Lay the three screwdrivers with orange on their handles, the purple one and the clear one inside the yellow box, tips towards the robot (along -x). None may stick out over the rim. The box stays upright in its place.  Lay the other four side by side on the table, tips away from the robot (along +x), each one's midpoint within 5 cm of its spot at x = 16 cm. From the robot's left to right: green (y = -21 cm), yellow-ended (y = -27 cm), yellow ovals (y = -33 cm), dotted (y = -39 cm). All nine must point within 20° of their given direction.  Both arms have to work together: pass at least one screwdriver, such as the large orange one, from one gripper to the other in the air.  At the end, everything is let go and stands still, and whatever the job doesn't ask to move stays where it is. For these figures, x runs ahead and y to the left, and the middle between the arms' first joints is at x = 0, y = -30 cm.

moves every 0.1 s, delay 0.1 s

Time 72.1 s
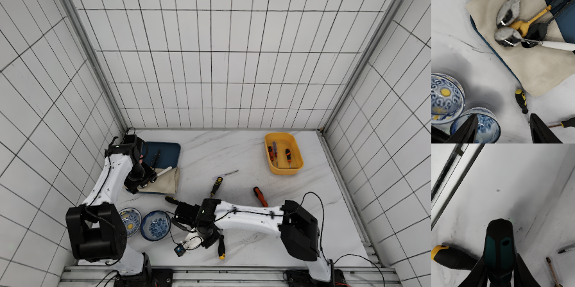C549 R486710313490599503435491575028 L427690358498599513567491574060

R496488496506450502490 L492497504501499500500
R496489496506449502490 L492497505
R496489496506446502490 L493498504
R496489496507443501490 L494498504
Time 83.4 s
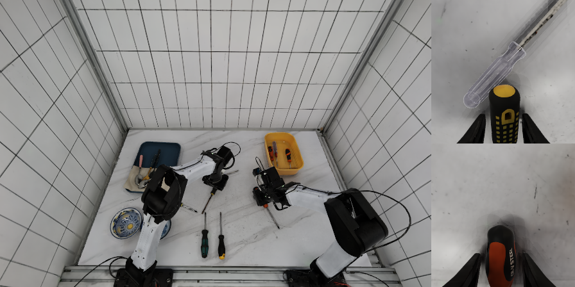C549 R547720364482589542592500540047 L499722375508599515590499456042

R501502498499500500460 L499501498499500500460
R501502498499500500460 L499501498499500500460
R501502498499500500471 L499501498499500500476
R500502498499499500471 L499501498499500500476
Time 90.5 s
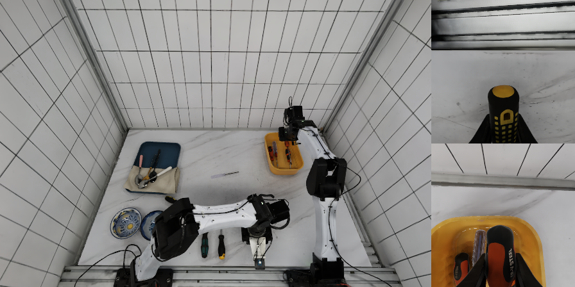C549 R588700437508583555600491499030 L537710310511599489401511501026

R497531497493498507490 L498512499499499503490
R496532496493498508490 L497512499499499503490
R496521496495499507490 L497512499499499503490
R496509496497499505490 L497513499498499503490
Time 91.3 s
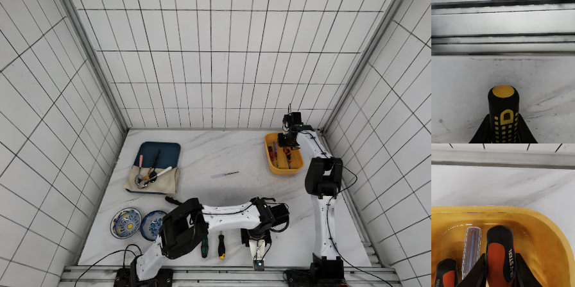C549 R588712436503587549600497501030 L535718310504599486400504501026

R497508497497500502490 L497509500
R498516496496500502490 L497510500499499503490
R499521495495500501490 L496510500499499503490
R499525494494500501490 L496509500
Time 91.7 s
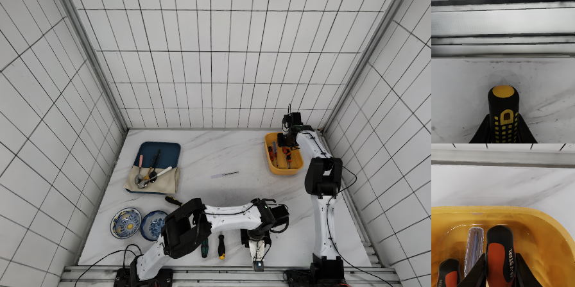C549 R587713436501587549600498501030 L535720309502599485400502501026

R500519494495500501490 L497506500
R500512495496501501490 L498503500
R500505496 L498503500
R501503497 L498503500
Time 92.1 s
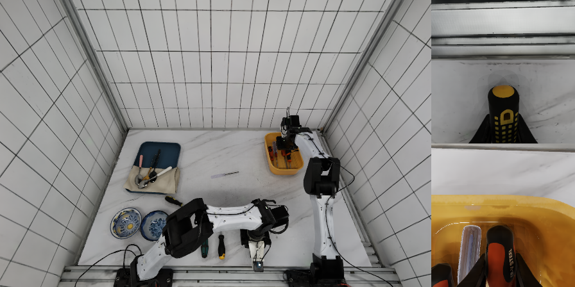C549 R587718435500589546600499502030 L534721309501599485400501501026

R501503497498500500514 L498503500500500501515
R501503497498500500508 L498503500500500501515
R501504497498500500507 L497503500500500501514
R501505497 L498503500
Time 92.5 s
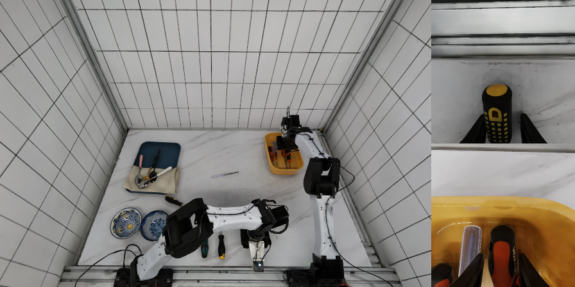C549 R587718435500589546600499501039 L534721309501599485400501500039

R500505497 L497503500
R500504498 L497503500
R500504498 L497502500
R500483500503500500500 L500490501501500498500
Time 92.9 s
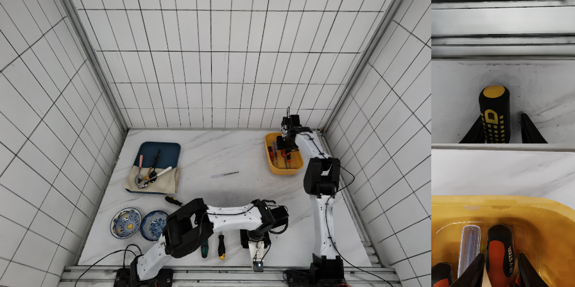C549 R587718435500589545600499501038 L534722309501599485400501500039

R500461503507500500500 L502479502502500496500
R500439504511500500500 L504459503503500491500
R500417505515500500500 L507440504505500486500
R500421505515500500500 L506443504505500487500
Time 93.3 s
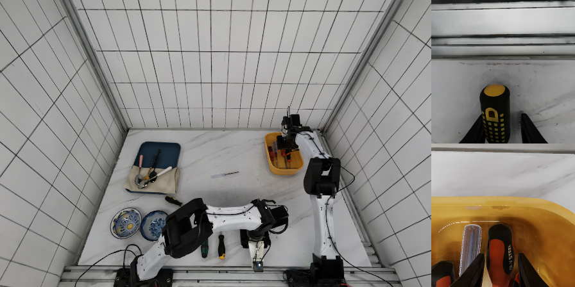C549 R587715435500589546600499501038 L535719309503599485400503500039

R493435493510500500500 L494448510506496489500
R485457480503499500500 L482460515506493492500
R481472470497499500500 L474464519506491493500
R475480466495499500500 L469469527508488494500
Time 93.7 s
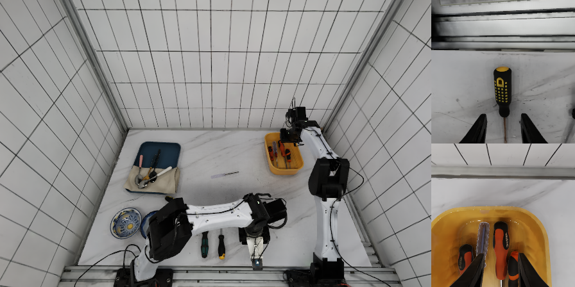C549 R587701433500586551600499501038 L533707310512599489401512498039

R471481463495499499500 L468476531509486494500
R471481460495499499500 L464485532509484496500
R480479471 L475489525507488497500
R487489478500501499500 L476490526508487497500
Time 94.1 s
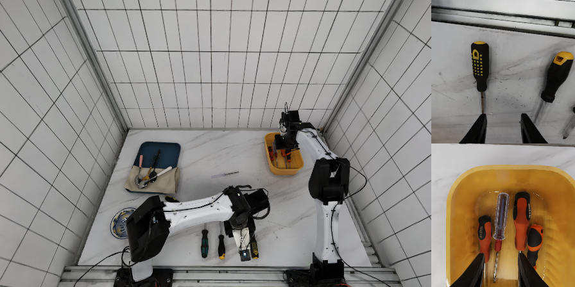C549 R578703421498591541600501504038 L521703317514599495402514486039

R492501483501502498500 L474491527508487497500
R492513483500502498500 L465493529508484498500
R491505491503501498500 L474490526508487497500
R493490500507501499500 L476490526508487497500
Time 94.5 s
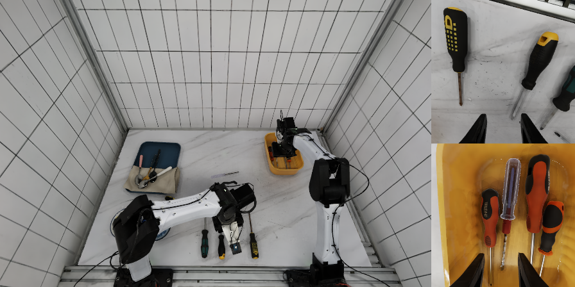C549 R575710413498594533600501503038 L511704324513599500405512473039

R496477508510501499500 L474492527509486498500
R499474509510501499500 L466494530509483499500
R499473507509500499500 L462494532509481499500
R499474505508500499500 L463493532509481499500
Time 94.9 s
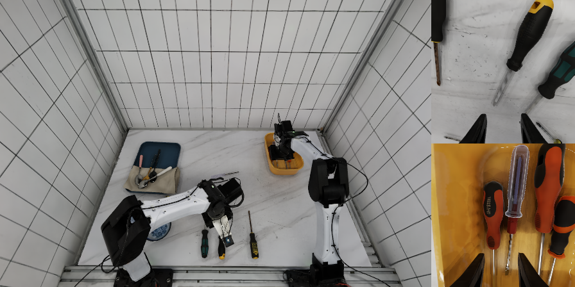C549 R574713413498594534600501503038 L501706330511599505409512460039

R500475505507500498500 L465493530509482499500
R495478501506499499500 L465494530509482500500
R490487497505498499500 L464494530509482500500
R487498493502498499500 L467494528509483500500
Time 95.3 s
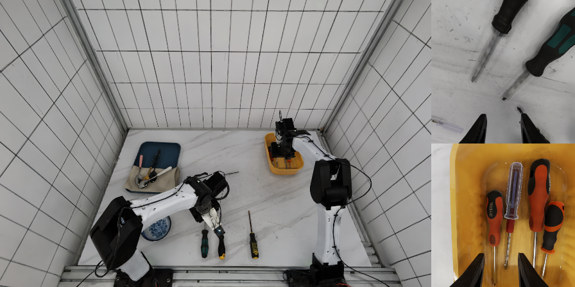C549 R574707413499592539600500503038 L488707337507599510418512444039

R487505491500497499500 L465494529509482501500
R488506492 L464494529510481501500
R490503493500498500500 L466494528509482501500
R489501494 L465494528509482502500
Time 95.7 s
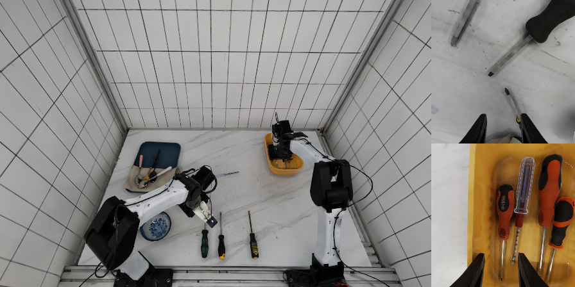C549 R570708411499592539600499505038 L477709344502599514430512430039

R486501493500497501500 L467493528509483502500
R486503492500497501500 L468494526509483502500
R488503493499497501500 L476494520508488502500
R490504494 L480495517507490502500
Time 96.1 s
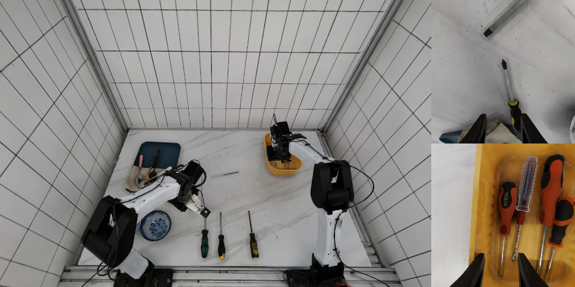C549 R568707409500591540600498506038 L467710351497598518443513419039

R490503495 L482495516506491502500
R490504495 L481496516506491502500
R490503494499498502500 L482496515505492502500
R490503495499498502500 L485497513505493502500
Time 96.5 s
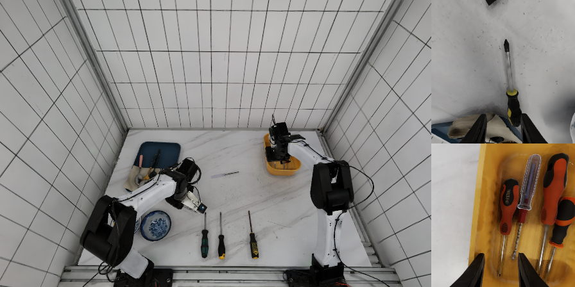C549 R567708409500591540600497507038 L462710353494598520449514415039

R491503495499498502500 L489497511504494501500
R491502496499498502500 L490496511504495501500
R491503495499498502500 L489496510504495502500
R490502495499497502500 L488496511504495502500
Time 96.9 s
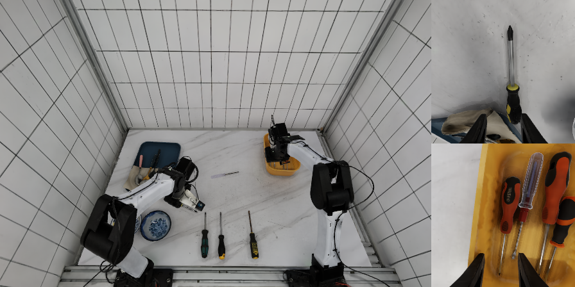C549 R567708408500591540600497507038 L459710355493598520453514413039

R490502495499497502500 L489496511505495502500
R490502496499497502500 L491495511504496501500
R491502496499498502500 L494494509504497501500
R492502496499498502500 L495495508504497501500
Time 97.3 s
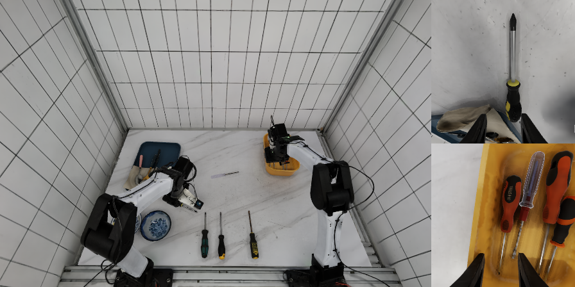C549 R566708408499591541600497508038 L457711356492598520456514411039

R492502496499498502500 L496494508504498501500
R492502497499498502500 L496494508504498501500
R493501498 L496494508504498501500
R495501498 L497494507504498501500
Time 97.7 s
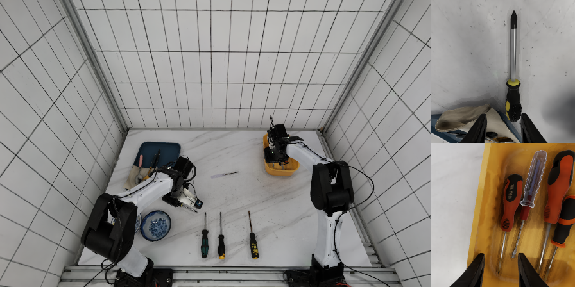C549 R565708407499591540600498508038 L457711356491598520457514411039

R497501499 L498494506503499501500
R498501499 L500495505
L500495504
L501496503
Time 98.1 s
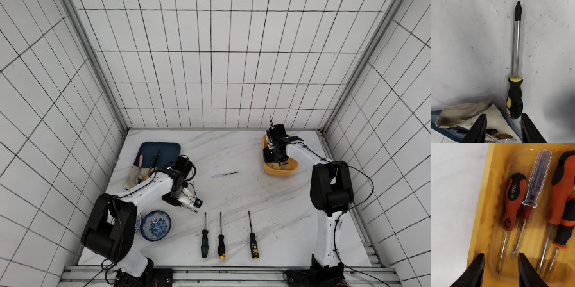C549 R564709407497592540600499509038 L456710357489597522457515411039

L501497502
L501498501
L501498501
L501498500
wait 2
R512503509500503500500
R523506519501505500500
R534508529502508500500
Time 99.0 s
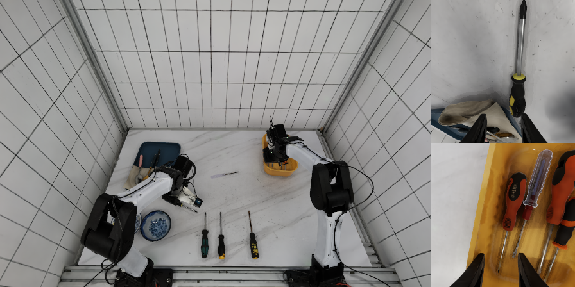C549 R564708407497591540600500509038 L456710358490597523457516411039

R532511527501508499500
R530517531501507499500
R523518536502506499500
R521516544504505499500
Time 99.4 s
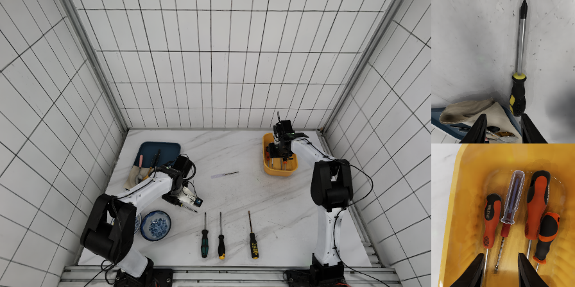C549 R572708416498590544600501503038 L456709358490597523458517411039

R517514533503504499500
R516513533504504499500
R517510537505504499500
R516509547507504499500
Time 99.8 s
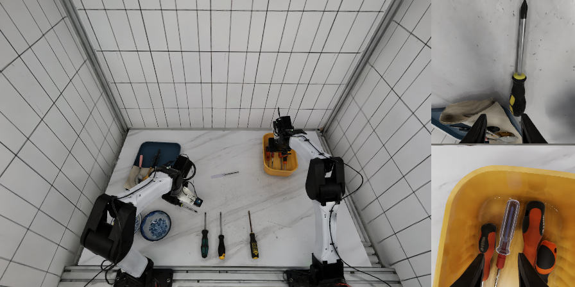C549 R573708427498587549600501501038 L456709358490597523458517411039

R515512534505503499500
R499518513500500498500
R483520498497497498500
R485519498497497498500
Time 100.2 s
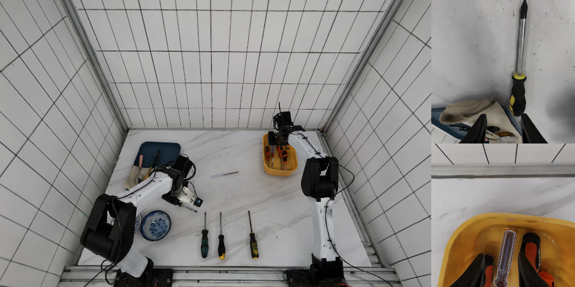C549 R573707436498583555600502500038 L456709358490597523458517411039

R482518489496496498500
R485517481494497498500
R489515477494498497500
R489499479497497498500
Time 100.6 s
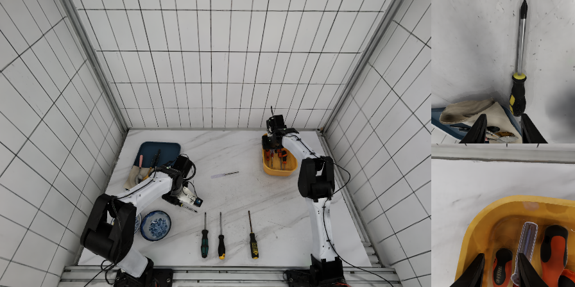C549 R566713432496586550600502505038 L456709358490597523458517411039

R488487485500497499500
R488485490501497499500
R494489496
R499495498
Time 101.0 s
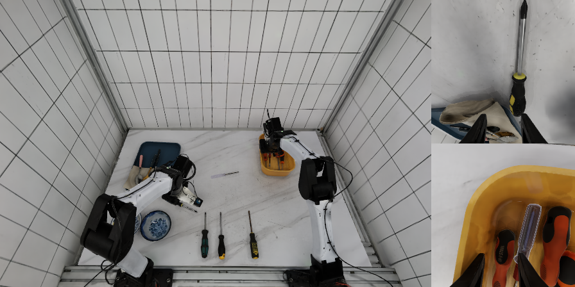C549 R562712426495588548600501508038 L456709358490597523458517411039

R503488499502500499500
R505477500504501500500
R507457501508501500500
R508440504511501501500
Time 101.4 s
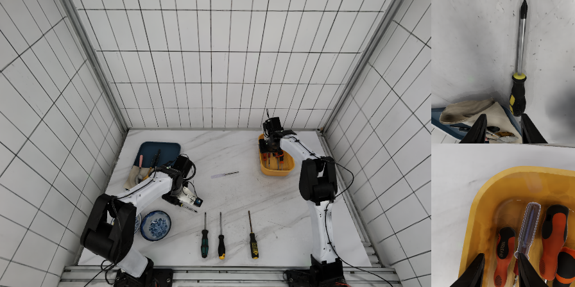C549 R561709425495587549600501509038 L456709358490597523458517411039

R502436500510495500500
R496439496508489498500
R486461491503482495500
R477478487500478492500
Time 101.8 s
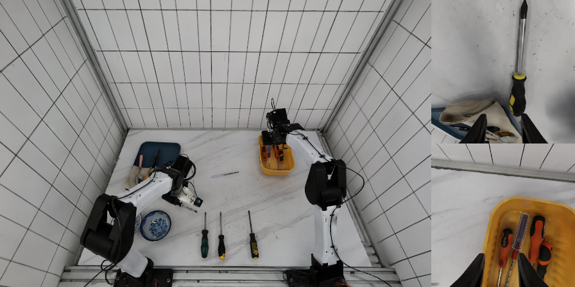C549 R560691425491582557599501514038 L456709358490597523458517411039

R470496483497475491500
R467505481496473491500
R468508482497473491500
R470509484498473492500
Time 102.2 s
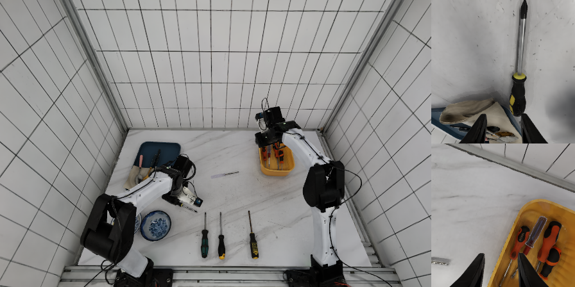C549 R549689419483584551592496538038 L456709358490597523458517411039

R472508485498473492500
R472509485497472493500
R473509486497472493500
R472513486497472493500
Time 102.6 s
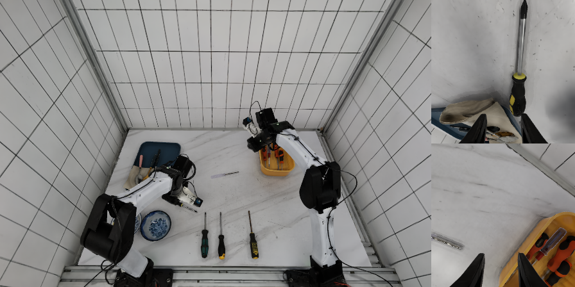C549 R539688413475586544578491562038 L456709358490597523458517411039

R472522483495472493500
R472526481494471493500
R472525481494471493500
R473523482495471494500
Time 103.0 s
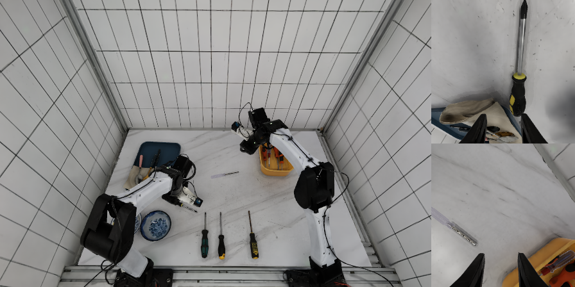C549 R529689408468588536558488581038 L456709358490597523458517411039

R472522481496471495500
R472523479495471495500
R472524479495471496500
R472524479495471496500
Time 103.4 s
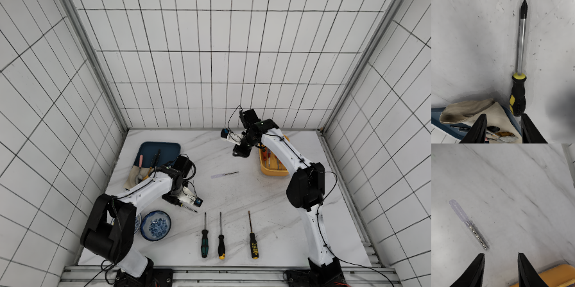C549 R518690403462589525533487594038 L456709358490597523458517411039

R474527477495471497500
R474529476495470497500
R475533476496472498500
R478533479497474499500
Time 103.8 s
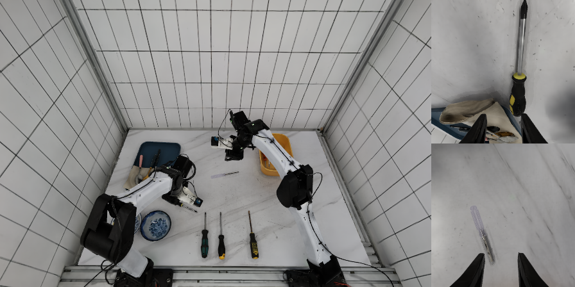C549 R508693397457589515505486599038 L456709358490597523458517411039

R485531481496480499500
R491533487495485499500
R495534491495489498500
R496534494495491498500
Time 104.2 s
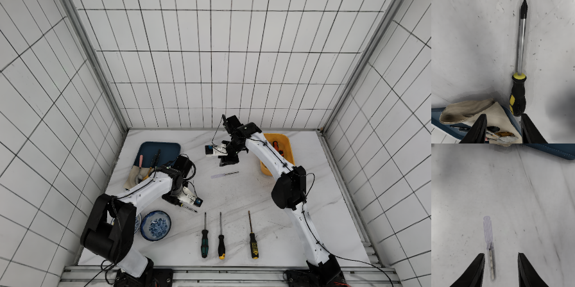C549 R502697392455589507486486598038 L456709358490597523458517411039

R496530494495493498500
R496526494496494499500
R499525494495495499500
R500526496495497498500
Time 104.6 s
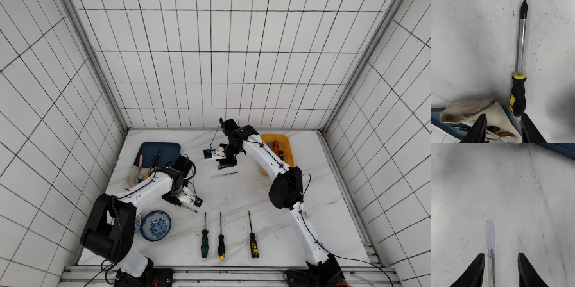C549 R500701391455589503479486597038 L456709358490597523458517411039

R501525498495498498500
R501527498495498498500
R502526497495498498500
R502522497495499498500
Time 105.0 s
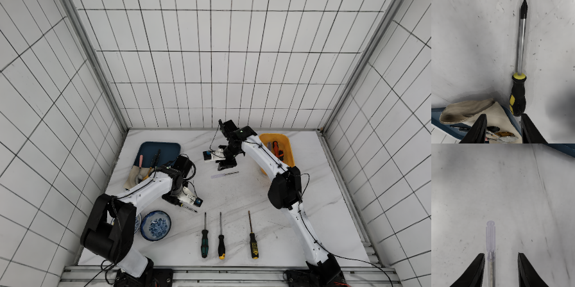C549 R500703391456590502478487597038 L456709358490597523458517411039

R502521497495499499500
R502521497495499499500
R502521497495499499500
R502520497496499498500
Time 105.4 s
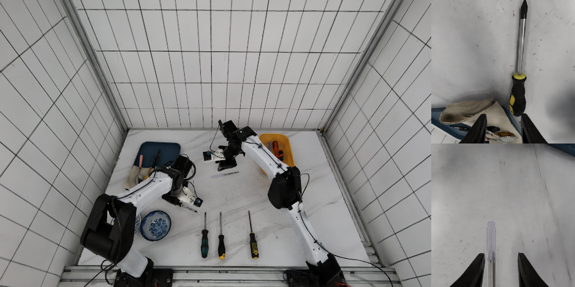C549 R500704391455589501477487597038 L456709358490597523458517411039

R503519498496499498500
R503515498497500498500
R503508499
R502500500
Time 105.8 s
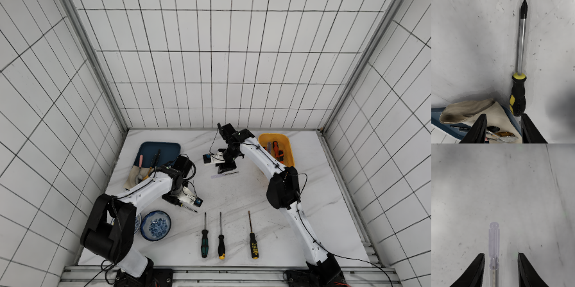C549 R500709390457590498476491597038 L456709358490597523458517411039

R501496502
R501496502
R501496502
R500496501
R500496501
R500496501
R500496501
R500496501
R499496501
R509496504501500499500 L499505500499499500500
R519496506500501497500 L499509499497499501500
R517503504499500497500 L499513497496499501500
R514509503498500497500 L499517496494498502500
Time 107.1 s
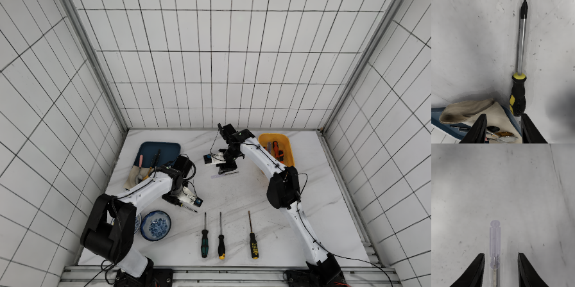C549 R501709390457590497476491597038 L456710358490597523458517411039

R508510500498500497500 L498519496494498502500
R504510497498499497500 L498520495493498502500
R502509496498499497500 L498519496494498502500
R502509497498499497500 L498518495494498502500
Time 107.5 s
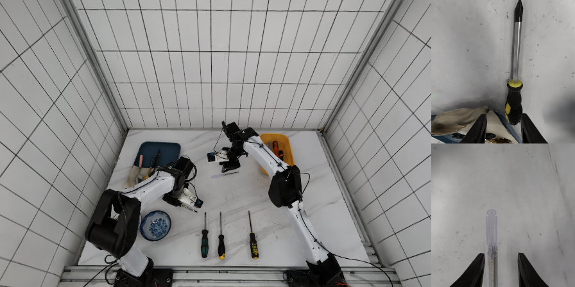C549 R504709392458591498477492597038 L456713357488598518459512410039

R502509497499499497500 L498518496494498502500
R502511497498499497500 L498517495494498502500
R503524494496500496500 L498517495494498502500
R504533494494500495500 L498516496495498502500
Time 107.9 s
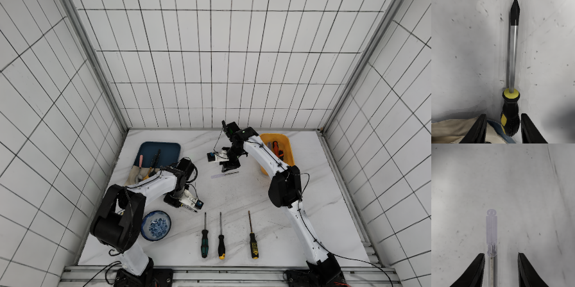C549 R505709392458591498477492597038 L455717356486598514460507409039

R504536494494500495500 L498514496495498502500
R502533495495500496500 L498514496495498502500
R501520498497500497500 L499511497496499501500
R500509500 L499508498497499501500
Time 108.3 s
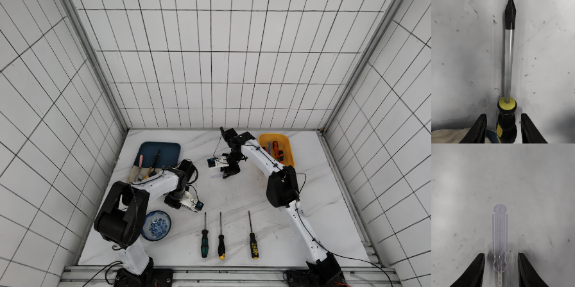C549 R506719390462592491477500597038 L455720355485598510462504408039

R499503502 L499506498
L499505499
R500501499500500499495 L499505499
R500501499500500499495 L499505499
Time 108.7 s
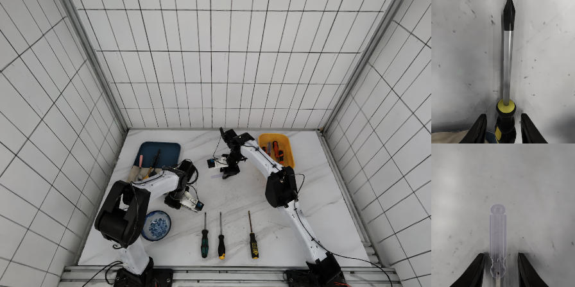C549 R506721390462592491477500597037 L455721355484598510462503408039

L500505499
L500503500
hold
hold
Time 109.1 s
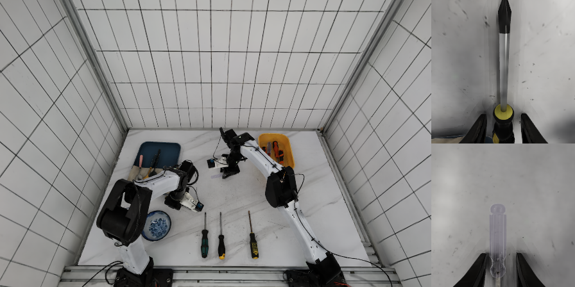C549 R506721390463592491477500597034 L455722355484598508462501407039

R500501499500500500467 L500500501500500500461
R500501499500500500467 L500500500500500500461
R500501499500500500485 L500500500500500500482
R500501499500500500485 L499500499500500500482
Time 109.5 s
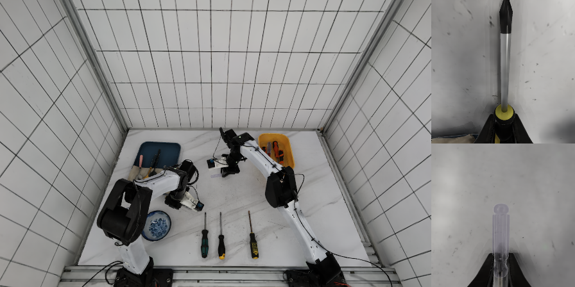C549 R506721390463592491476500597016 L455722355484598508462502407019

R500501499500500500485 L499500499500500500482
R499486500502500502490 L501486502505500498490
R498470502505500503490 L502472505510500496490
R504450507509503504490 L508455506516499492490
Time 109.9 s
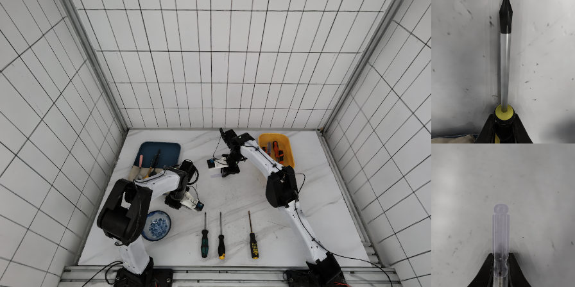C549 R506721390463592491476500597016 L455721355484598510462503407019

R510430513514505505490 L514444505519497489490
R508432516514505506490 L511460500513497492490
R515433524516509506490 L519478490506495491490
R524446526515513504490 L527490482501493490490
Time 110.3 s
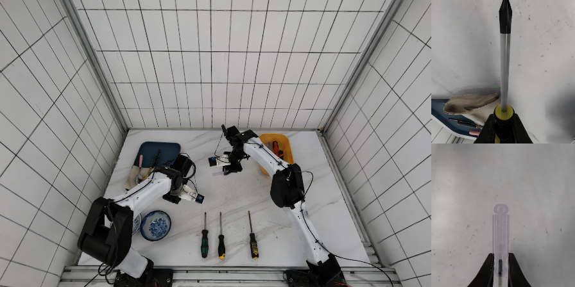C549 R508710389463593496478495597016 L457706359492596527467523408019

R535457526512516501490 L535489479500491488490
R541457530513518500490 L538488476499488486490
R540455532515519501490 L539490475497486485490
R537456528514518501490 L537492477496485486490
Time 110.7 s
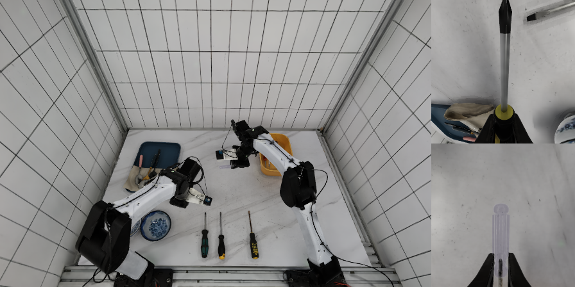C549 R518704393465594506490490599016 L467705352498597524475523406019

R537455528515519501490 L539492477495485486490
R538455530515519501490 L542491478494484487490
R537458527514518500490 L540492479494485488490
R540459528514519500490 L541494478492484489490
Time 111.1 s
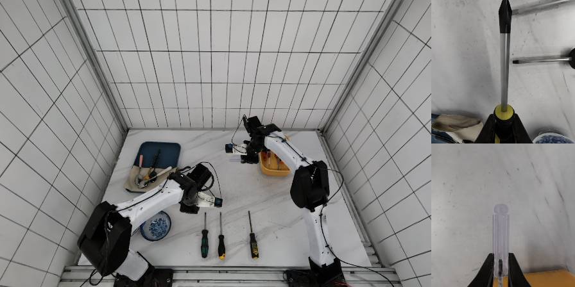C549 R530699397471594518506484598016 L478704344505598519489520403019

R541460527514520500490 L540497476490483490490
R538461525514519500490 L538497478490484491490
R540461527515519500490 L539497477490483492490
R542461527515520500490 L540496475489482492490
